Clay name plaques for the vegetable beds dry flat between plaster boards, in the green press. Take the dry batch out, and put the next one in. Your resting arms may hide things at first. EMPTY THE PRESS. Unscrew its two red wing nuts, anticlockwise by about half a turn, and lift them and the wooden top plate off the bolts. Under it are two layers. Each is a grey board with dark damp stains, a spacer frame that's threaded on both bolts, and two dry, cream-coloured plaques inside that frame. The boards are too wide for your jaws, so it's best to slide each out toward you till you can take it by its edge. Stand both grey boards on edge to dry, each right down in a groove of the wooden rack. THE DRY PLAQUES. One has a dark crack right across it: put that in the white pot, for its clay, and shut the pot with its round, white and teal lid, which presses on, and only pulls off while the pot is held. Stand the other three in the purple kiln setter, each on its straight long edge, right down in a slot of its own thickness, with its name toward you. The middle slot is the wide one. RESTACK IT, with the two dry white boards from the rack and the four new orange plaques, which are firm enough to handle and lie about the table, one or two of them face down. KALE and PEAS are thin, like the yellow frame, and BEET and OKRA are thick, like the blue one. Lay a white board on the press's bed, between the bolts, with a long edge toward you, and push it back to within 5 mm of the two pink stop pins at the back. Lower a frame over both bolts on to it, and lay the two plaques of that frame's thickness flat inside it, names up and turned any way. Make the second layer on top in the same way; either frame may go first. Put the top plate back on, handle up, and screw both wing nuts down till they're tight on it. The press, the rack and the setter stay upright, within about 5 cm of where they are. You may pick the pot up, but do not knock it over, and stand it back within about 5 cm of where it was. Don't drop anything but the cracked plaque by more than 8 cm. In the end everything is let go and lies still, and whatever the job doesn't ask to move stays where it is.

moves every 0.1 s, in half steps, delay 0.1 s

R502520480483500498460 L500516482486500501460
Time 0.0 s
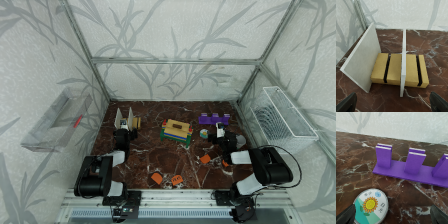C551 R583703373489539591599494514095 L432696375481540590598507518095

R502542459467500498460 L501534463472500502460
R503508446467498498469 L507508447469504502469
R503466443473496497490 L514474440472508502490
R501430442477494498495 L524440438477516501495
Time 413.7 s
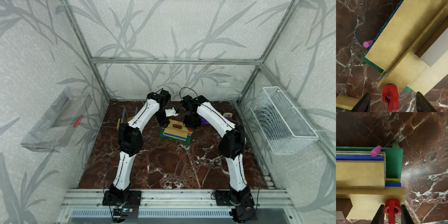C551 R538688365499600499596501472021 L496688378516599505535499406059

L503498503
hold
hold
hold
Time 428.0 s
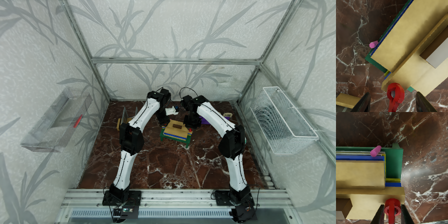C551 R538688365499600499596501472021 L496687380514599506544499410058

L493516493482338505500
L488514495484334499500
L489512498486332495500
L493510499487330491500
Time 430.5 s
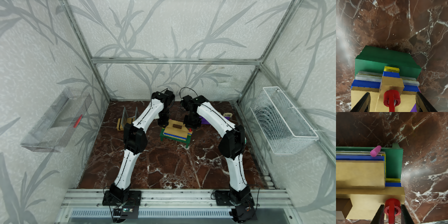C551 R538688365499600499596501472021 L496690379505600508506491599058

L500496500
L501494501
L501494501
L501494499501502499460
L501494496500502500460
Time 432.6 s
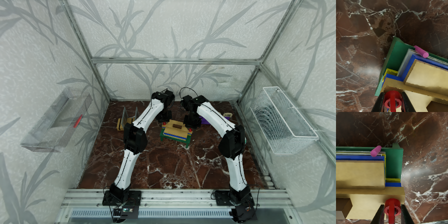C551 R538688365499600499596501472021 L496690380506600507600494499021

R500500500500530500490 L497494497502576507490
R499500499500536500490 L497494497502564507490
R499500499500538500490 L496494496502558507490
R499500499499540501490 L496494496502554507490
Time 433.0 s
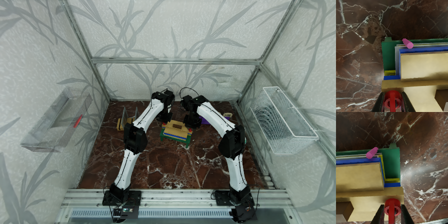C551 R538688365498600499592501462021 L496690380507600506593496464021

R500500500499542501490 L496494496502552507490
R499500499499544501490 L496494496502552507490
R500500500500536500490 L494494497500540506490
R500500500500528500490 L494494497500532506490
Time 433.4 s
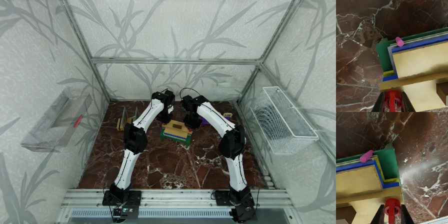C551 R538688365498600499586501450021 L497690380507600506585498448021

R500500503500522500490 L496494496499524504490
R500500503500518500490 L494494495499522504490
R500500503501518501490 L494494495499520504490
R499500504501516501490 L494494495499518504490
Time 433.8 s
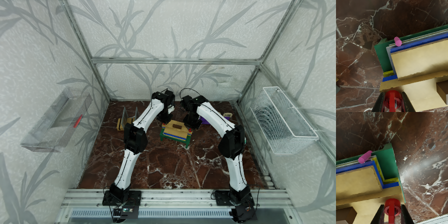C551 R538688365498600498584501446021 L497690380507600506583498444021

R500500506503514500490 L494494495499516504490
R500500506503512500490 L494494495499514504490
R500500500500500500490 L500500500500500500490
R500500500500500500490 L500500500500500500490
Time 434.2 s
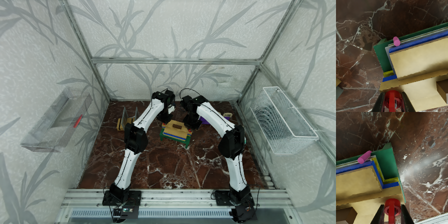C551 R538688364498600498583500444021 L497690380506600506580499440021

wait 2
R502500504503508500490
R502500510504516498490
R500500508504526498490
R502500507503532500490
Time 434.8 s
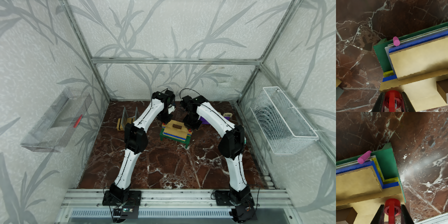C551 R538688364498600498582500443021 L497690380506600506579499439021

R500500500500500500490
R500500500500500500490
hold
hold
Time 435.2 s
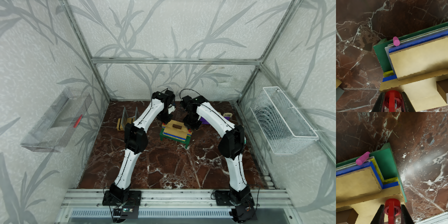C551 R538688364498600497579500439021 L497690380506600506579499439021

R500498500500498500530 L500498500500496500530
R500494500500498500530 L500496500500498500530
R500482500504498501525 L501482501503496497525
R493462510513496506500 L509472511509494492500
R491440516521494513500 L514458515516494488500
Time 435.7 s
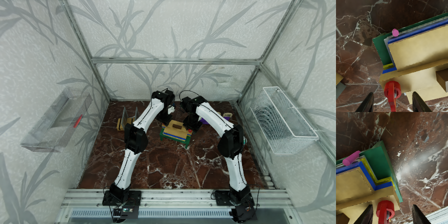C551 R539689362501600493578495438049 L495689378504600504578500437049

R490422520528492517500 L515446516520494486500
R487416523531486520500 L518448522522494482500
R487412523534480519500 L521462527522492482500
R492412533541462523500 L513472530522490479500
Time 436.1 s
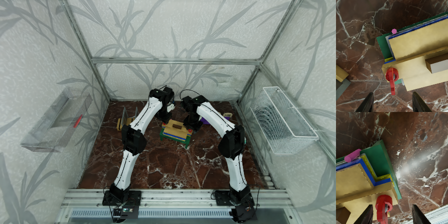C551 R539687362499600494579497439049 L495681377507599510577501436049

R497416543547448526500 L503478532521490476500
R531420531554428524500 L468478512523488472500
R562422518561414522500 L442472496527486467500
R598422499566404516500 L408468477531484466500
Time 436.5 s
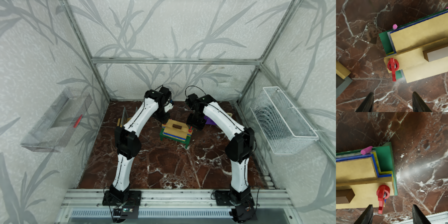C551 R544681361493600502589508456049 L490678374510599514578501437049

R613416497576396514500 L399462472536486465500
R615420498583396507500 L396466469539488465500
R610428497585396498500 L395474468539490468500
R598434502583406491500 L398480470539488471500
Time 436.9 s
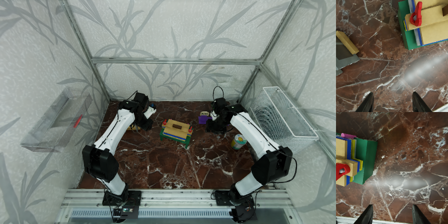C551 R567676352483597518598518494049 L468672360518595525583499444049

R587436505581416487500 L404480473538488475500
R570440512573430485500 L421480486536490478500
R557444514566442486500 L436484496533492481500
R538448521556454488500 L458490511527494484500
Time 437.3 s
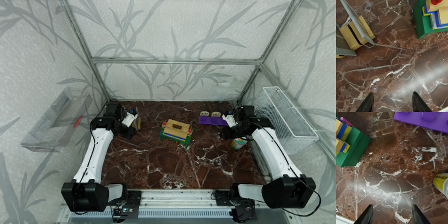C551 R584673346479592534596513526049 L448668349521589541588500452049

R527452521548466489500 L470496519520496486500
R509452526541472491500 L490496529516498488500
R500454527536478492500 L499498534514500488500
R496456529534482495500 L508500534512500489500
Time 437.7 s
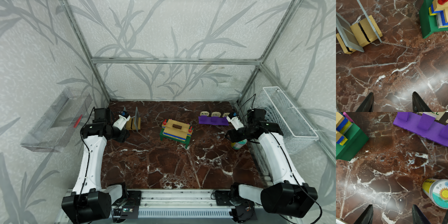C551 R589672345477589539592508537049 L442667347522586546589501455049

R496456529532486497500 L508500534512498489500
R497456527531488495500 L505502534512498489500
R497458527531490495500 L505502534512498489500
R499462526527492497500 L503498532511496491500
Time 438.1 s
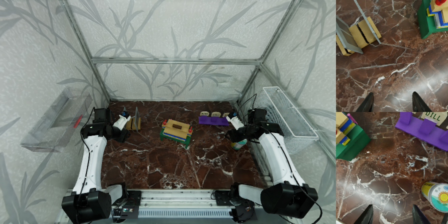C551 R589671346475587542591506541049 L443668347524585546588500453049

R500472521521494497500 L500494530511496494500
R501486517511498499500 L500494524508496497500
R501494511 L498498517
R502498504 L498502509
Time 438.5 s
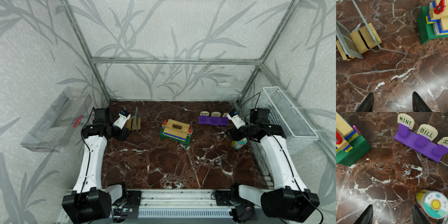C551 R589667349475583550590501544049 L443667350526583550589500454049

L497502503
hold
hold
hold
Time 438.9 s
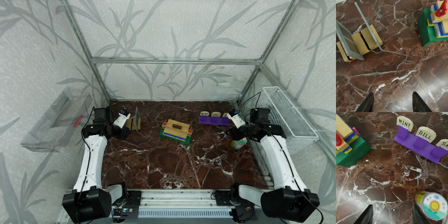C551 R589667349475583550590500544049 L443667351526582551589500455049

hold
hold
hold
hold
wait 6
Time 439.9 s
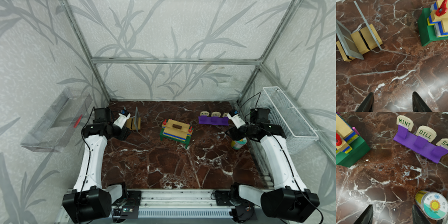C551 R589667349475583550590500544049 L443667351526582550589499455049

done
